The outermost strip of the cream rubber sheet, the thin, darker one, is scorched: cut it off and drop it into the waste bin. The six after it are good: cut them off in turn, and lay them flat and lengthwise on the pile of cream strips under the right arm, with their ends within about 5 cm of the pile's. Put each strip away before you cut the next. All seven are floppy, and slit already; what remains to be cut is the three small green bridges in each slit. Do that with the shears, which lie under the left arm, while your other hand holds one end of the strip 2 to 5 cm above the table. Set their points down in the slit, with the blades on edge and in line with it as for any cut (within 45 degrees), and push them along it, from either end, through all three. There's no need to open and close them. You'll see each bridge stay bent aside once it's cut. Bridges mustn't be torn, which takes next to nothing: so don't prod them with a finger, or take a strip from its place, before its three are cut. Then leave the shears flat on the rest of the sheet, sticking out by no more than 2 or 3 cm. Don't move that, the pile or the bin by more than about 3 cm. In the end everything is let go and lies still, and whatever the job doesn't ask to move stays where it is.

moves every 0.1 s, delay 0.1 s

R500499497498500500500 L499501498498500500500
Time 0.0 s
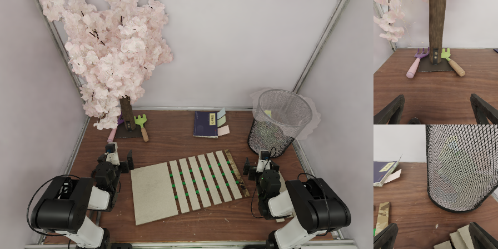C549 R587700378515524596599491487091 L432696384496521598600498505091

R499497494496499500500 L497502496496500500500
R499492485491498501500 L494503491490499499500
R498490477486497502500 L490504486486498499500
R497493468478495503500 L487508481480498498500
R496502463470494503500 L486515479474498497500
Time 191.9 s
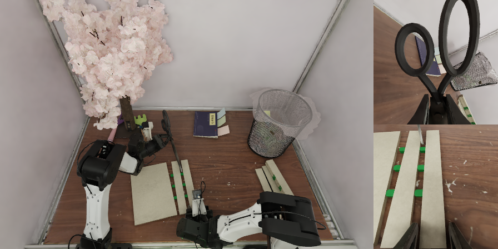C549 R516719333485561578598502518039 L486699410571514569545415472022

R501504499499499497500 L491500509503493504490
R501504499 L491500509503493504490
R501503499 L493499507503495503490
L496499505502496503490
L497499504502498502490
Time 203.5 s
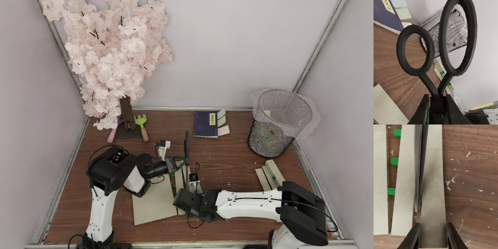C549 R515712334491587549598499519032 L507699376593504537520411459022

L482500506492500497490
L483500505493500497490
L486500503495501498490
R501501499500499499490 L487500502495502498490
L486500502496501498490
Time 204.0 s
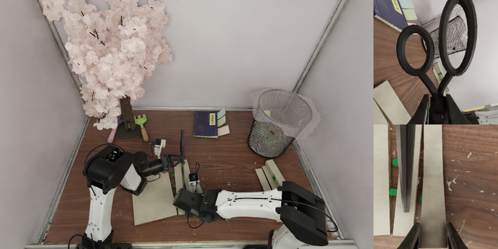C549 R515712334491587549598500519032 L502699379592504538518407467022

L488500502497501499490
R501501500500498499490 L489500502498501499490
R501501500500496499490 L488500502498501499490
R501501500500496499490 L489500502
R499499499500495500490 L491500501
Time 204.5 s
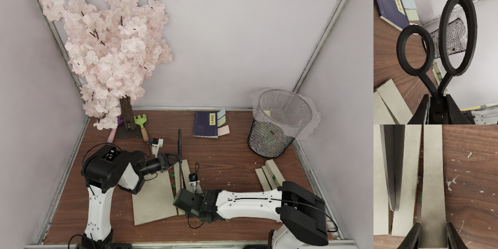C549 R515712334491587549598499521032 L500699380593504538516406470022

R498499499499495500490 L493500501
R498500499499494501490 L495500500
R498500499499494501490 L495501500
R498501499498495501490 L495500500
R496500498498497501490 L495500501
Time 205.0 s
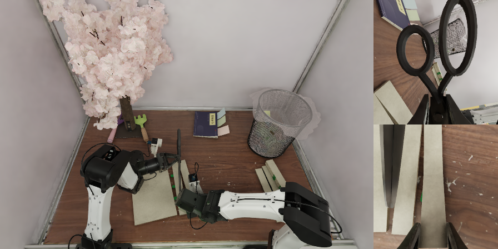C549 R516712335488586550597498526032 L498699380593504537516406471022

R496501498498498501490 L497500500
R496501498 L498501500
R496501498 L500501499
R497501498
R498501499
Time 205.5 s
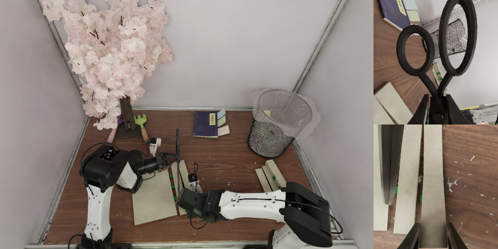C549 R515712334487586549596499528032 L498699380593504537516406471022

R498500499
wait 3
R500498501 L499500501
R501497501500502500490 L498500502499499500490
R504491502500505500490 L495500505499498500490
R507485503500507500490 L492500508498496500490
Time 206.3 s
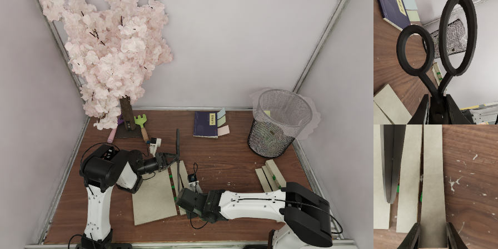C549 R515712334487587548596499528032 L497699380593504537516406471022

R513472505500508500490 L490500511497495500490
R519462508500509500490 L489500513496494500490
R518466507501508499490 L491500512497495500490
R520465506500506498490 L492500512496495500490
R523466505500504497490 L493500513496495500490
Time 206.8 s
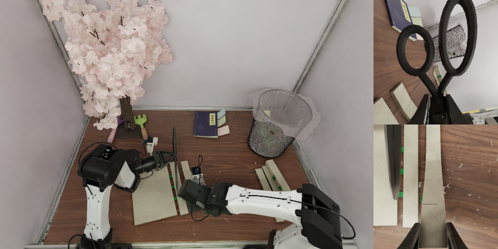C549 R518700336487586549598502522032 L494699383591504542516405473022

R526461507500503497490 L492500514496495500490
R521467505500502498490 L494500513496496501490
R519466504500500497490 L493501513496495501490
R520467503499500496490 L492501514495495501490
R522461504499500496490 L491501514495494501490
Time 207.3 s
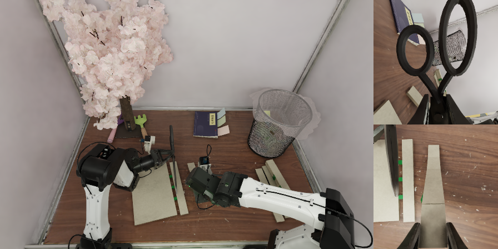C549 R524687339489587549598501519032 L491699385589504545517405475022

R519466504 L492500513496495501490
R520465503500500497490 L492499514496495501490
R522466502499499496490 L492498514496495501490
R523461504499499496490 L492497515496494501490
R520467503 L493497513497495501490
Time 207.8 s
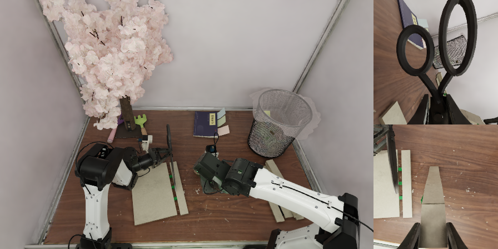C549 R529673342490587549598501518032 L488700389587506549519404478022

R524469503 L492496514497495501490
R530472503499499497490 L491496515498495501490
R533470506 L490495515498494501490
R537473507 L490495516498494501490
R540479507500497498490 L490495515498494502490
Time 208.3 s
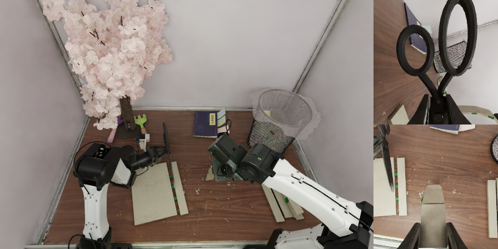C549 R539661346491587549599501517032 L485700392584507554520404480022

R543485507500497498490 L491495515498494502490
R543489508500496498490 L490495515499494502490
R541491508500495499490 L491495515499494502490
R540494509500494499490 L491495514500494502490
R528497505499493499490 L493495512500495502490
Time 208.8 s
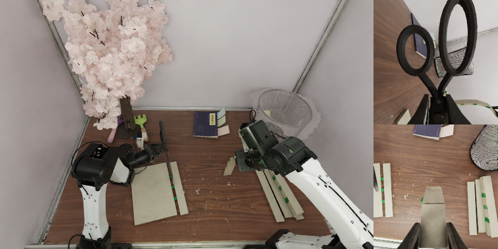C549 R559656351493587550599500514032 L481701395581509558522404483022

R526499505499492499490 L493494512500496503490
R528499506499492499490 L493494512500496503490
R535498509499493500490 L492493513501496503490
R527497506500494500490 L493493511501496503490
R524495507501493500490 L494493511501496503490
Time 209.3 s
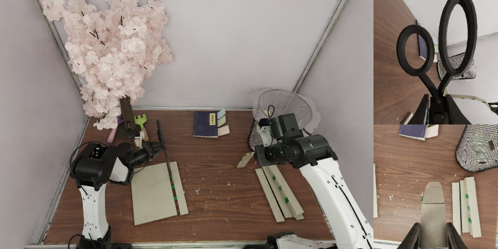C549 R575656355495588548599499514032 L479701398578510561525404485022

R524493509501492501490 L494493511501496503490
R532492512501493501490 L494492512501496503490
R526494511501494501490 L494492511502496503490
R523495511501492501490 L494491511502496503490
R525495511501492502490 L494491510502496503490
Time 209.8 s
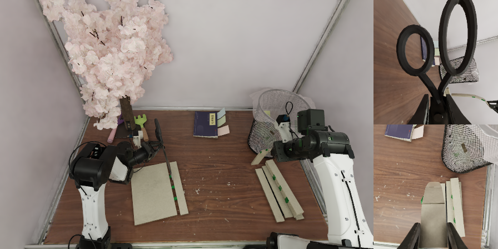C549 R588655358494588548599498516032 L477701399576512564527405486022

R531493514501493502490 L494491511502497503490
R524495512501494501490 L495490510502497502490
R522498512501492502490 L495490510502497503490
R524500512501492502490 L496491509502497503490
R528500513501494503490 L496491509502497503490
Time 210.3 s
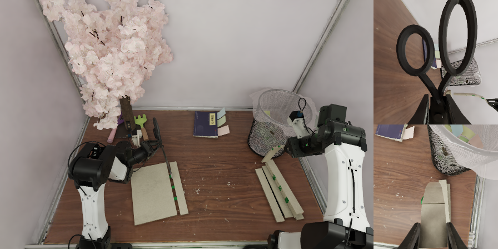C549 R601654362493588548598498519032 L476702401574513566529405486022

R527510508501495502490 L496490510503497503490
R521518501501494503490 L496490510503497504490
R513524488501494503490 L496490509504498504490
R508529479501495503490 L497490508504498504490
R501522479503495502490 L498490508504499504490
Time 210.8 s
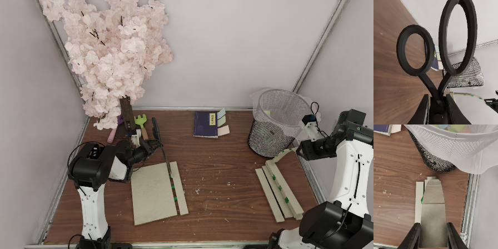C549 R613662360492589545598500519032 L475702402572514568532406485022

R499516476504495501490 L500490507504499504490
R500516474504495501490 L501489506505500504490
R501520473503496502490 L501490505505500504490
R502526473502496502490 L503490505505500504490
R501529475503496502490 L503490504504500504490
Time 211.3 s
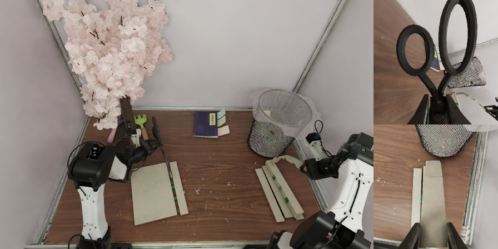C549 R616670347492588546598499520032 L475702402572514568535408482022

R500529478503496502490 L504489504504500504490
R499531481503496502490 L503490504504500503490
R499532484503495502490 L503489504504501503490
R499532486504495502490 L504490504503501503490
R498534488504496502490 L504489504503501502490
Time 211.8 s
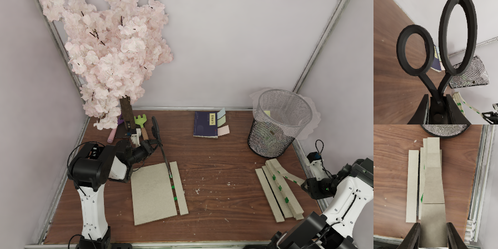C549 R618684337491589545598499520032 L474702403571515569538409480022

R497535490504496502490 L503490503
R497533492504496502490 L503493502
R497522496504497502490 L503498501
R497518499504497502490 L502502500
R496517500504497502490 L501503499
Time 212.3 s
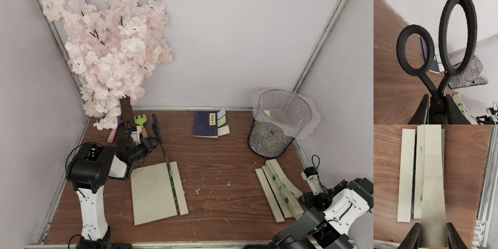C549 R620696332492589545598498522032 L475699404572514568539411477022

R495519498503498503490 L500502500
R494518498503499504490
R493515499503499505490
R493513500502499505490
R493512500502499505490
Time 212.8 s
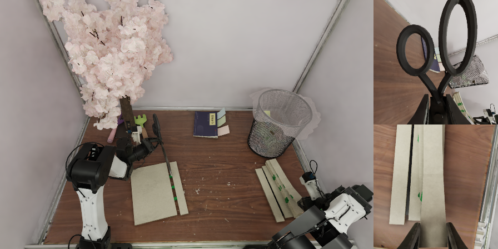C549 R620701331493588546597496523032 L475699403572514568539410478022

R493512500502499505490
R492513499502499505490
R492512499501500506490
R492509500501500506490
R491506500501500506490
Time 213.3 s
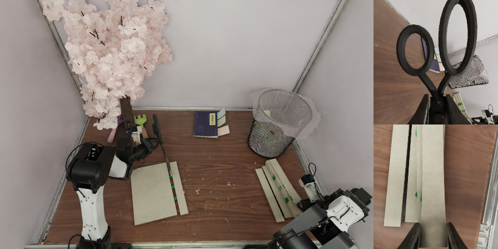C549 R621704330493588547597496523032 L475699403572514568539410478022

R491505500501500506490
R490504500501500506490
R490504500501500506490
R491504500501500505490
R493503500501500504490
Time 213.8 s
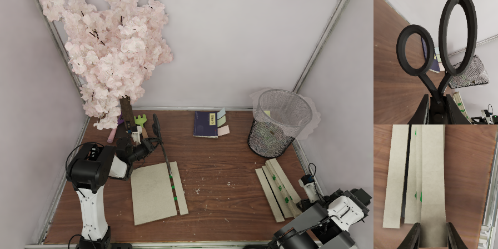C549 R620705331491587548597497523032 L475699403572514568539410478022

R495502499500500503490
R497500499
R498500499
R498500499
hold
